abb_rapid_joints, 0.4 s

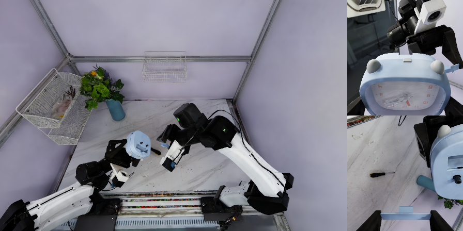R joints 51 77 102 -73 -14 -104, 163 -34 367, 20 65 -73, 26 69 68, 56. L joints -40 49 14 78 30 60, 141 82 378, 19 -80 57, 1 -57 -82, 90. Camera -119 -59 882, 63 -2 -77, -2 -100 0
T_ROB_R: MoveAbsJ [51.1,76.6,102.0,-73.4,-14.3,-104.1], vmax, fine, tool0;
T_ROB_R: g_MoveTo 55.6;
T_ROB_L: MoveAbsJ [-39.9,49.4,13.7,77.8,30.2,59.8], vmax, fine, tool0;
T_ROB_L: g_MoveTo 90.1;

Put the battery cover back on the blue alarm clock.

T_ROB_R: MoveAbsJ [63.0,76.9,113.1,-71.5,-9.2,-107.0], vmax, fine, tool0;
T_ROB_R: g_MoveTo 51.7;
T_ROB_L: g_MoveTo 70.2;
